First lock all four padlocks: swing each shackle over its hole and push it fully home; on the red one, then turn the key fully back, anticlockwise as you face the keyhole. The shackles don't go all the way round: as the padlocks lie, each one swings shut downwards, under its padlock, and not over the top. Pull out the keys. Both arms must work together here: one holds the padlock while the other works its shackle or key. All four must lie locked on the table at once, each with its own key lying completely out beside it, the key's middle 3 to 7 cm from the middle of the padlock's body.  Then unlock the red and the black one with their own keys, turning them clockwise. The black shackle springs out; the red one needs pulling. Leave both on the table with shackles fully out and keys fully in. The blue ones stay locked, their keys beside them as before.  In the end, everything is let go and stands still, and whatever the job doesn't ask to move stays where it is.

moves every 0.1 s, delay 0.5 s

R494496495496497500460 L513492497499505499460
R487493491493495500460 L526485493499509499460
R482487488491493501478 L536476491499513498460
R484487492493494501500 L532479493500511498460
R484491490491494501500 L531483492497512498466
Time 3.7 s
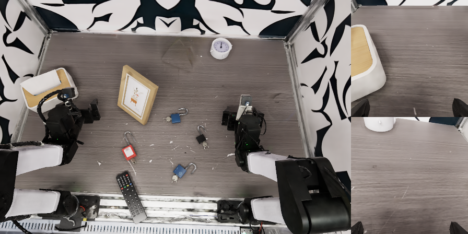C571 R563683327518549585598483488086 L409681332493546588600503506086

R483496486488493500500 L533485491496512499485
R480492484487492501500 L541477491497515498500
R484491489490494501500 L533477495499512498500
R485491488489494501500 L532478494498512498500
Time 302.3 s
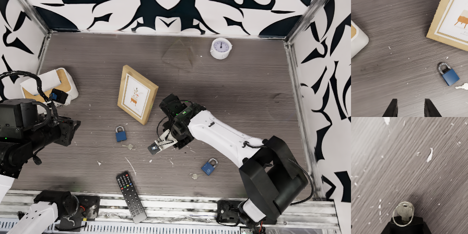C571 R496689295478597496441490580031 L417653302516582555596501472032

R503500497
R501500498
hold
hold
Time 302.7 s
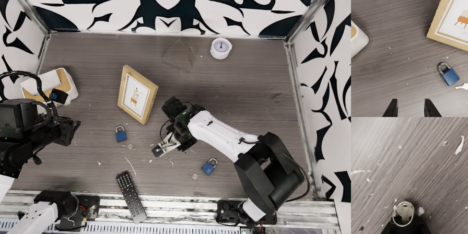C571 R501692293484598491441498581031 L417653302516582555596501472032

hold
R499500500500500500517
R499500500500500500517
R499500501500500500516
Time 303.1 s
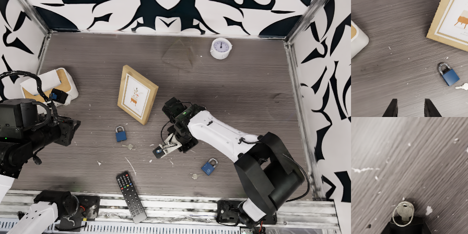C571 R502692292486599490441499581031 L417653302516582556596501472032

hold
hold
hold
hold
R498488502
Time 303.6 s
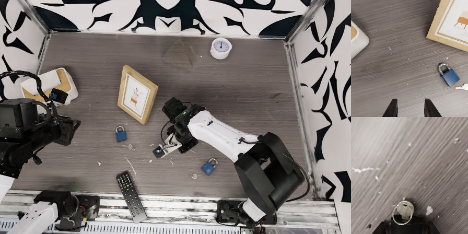C571 R502692292486599490441499581047 L417653302516582556596501472032

R497477503
R499466504501502501500
R503460503501503501500
R512460500501507501500
R519460501502512502500
R526466501503517503500
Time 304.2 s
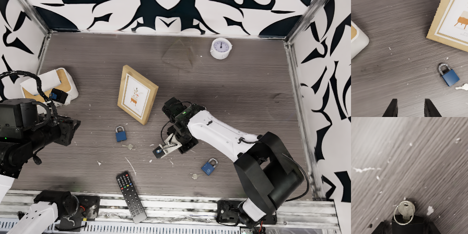C571 R501690293486599490441500581047 L417653302516582556596501472032

R529472501503520503500
R531479499502521503500
R531482500502522502500
R530483501502523503500
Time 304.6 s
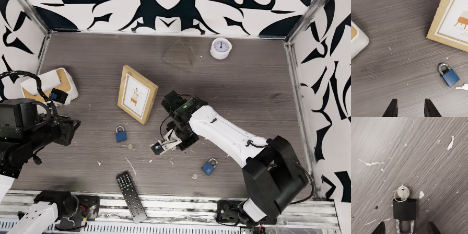C571 R503682293486599491444500583047 L417653302516582556596501472032

R530482501503524503500
R530482501503524504500
R530482502504524504500
R529482502504525504500
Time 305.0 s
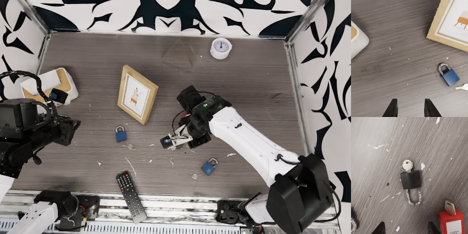C571 R514674294482598497464496593047 L417653302516582556596501472032

R529483502503525504500
R529483502503525504500
R529484502503525503500
R528484501504525504500
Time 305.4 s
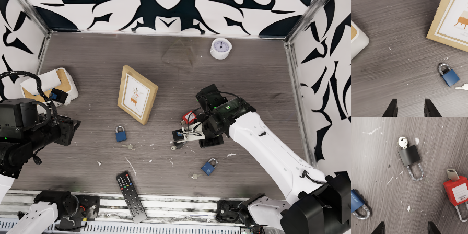C571 R524669295480598504487493599047 L417653302516582556596501472032

R528484501504526504500
R529484502504526504500
R529484503504526504500
R527485502504525504500
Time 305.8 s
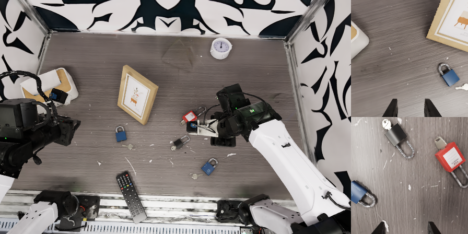C571 R532665295479597510510492599047 L417653302516582556596501472032

R524486502504522503500
R519488502504519503500
R512491502504513502500
R510491503504511502500
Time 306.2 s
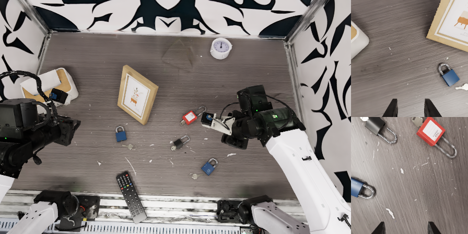C571 R542661296481596518535490593047 L417653302516582556596501472032

R509491503505510502500
R510490504505510502500
R509490504506509502500
R508490504505509502500
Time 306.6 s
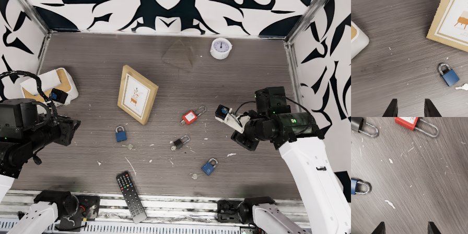C571 R549658296483596523553490584047 L417653302516582556596501472032

R508490504505509502500
R507490504505508501500
R505490505506506501500
R503490505506504501500
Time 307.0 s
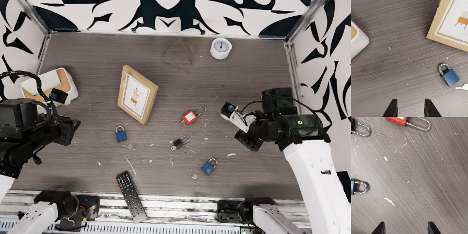C571 R552657296484596525560490579047 L417653302516582556596501472032

R502491505506503501500
R501491505506502501500
R500492505506502501500
R500492505505502501500
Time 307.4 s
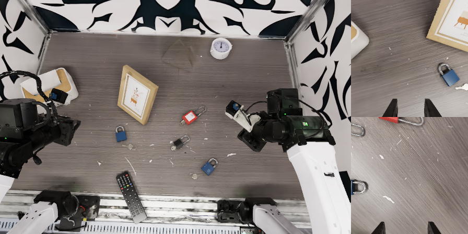C571 R553657295485596525564490576047 L417653302516582556596501472032

R500493505505502501500
R500496506504501501500
R500497505
R499498504
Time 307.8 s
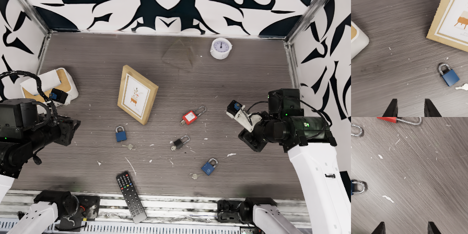C571 R554656295485595527565489575047 L417653302516582556596501472032

R499499502
hold
hold
hold
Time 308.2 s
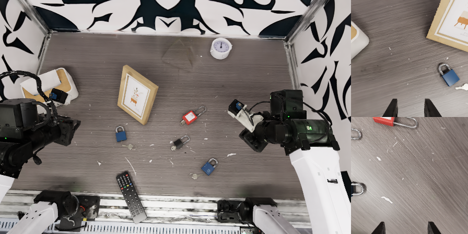C571 R554654296485594530566487574047 L417653302516582556596501472032

hold
hold
hold
hold
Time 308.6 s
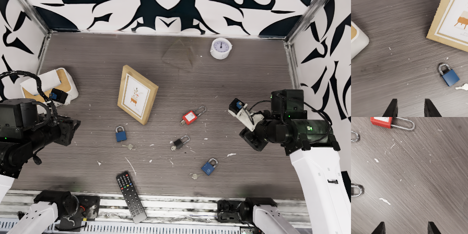C571 R554654297485594531566486574047 L417653302516582556596501472032

hold
hold
hold
hold
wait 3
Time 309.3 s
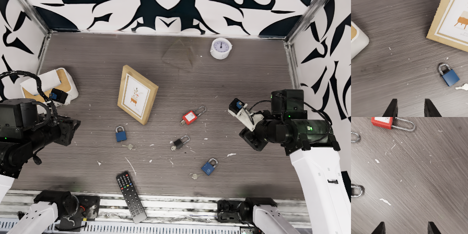C571 R554654297485594531566487574047 L417653302516582556596501472032

done
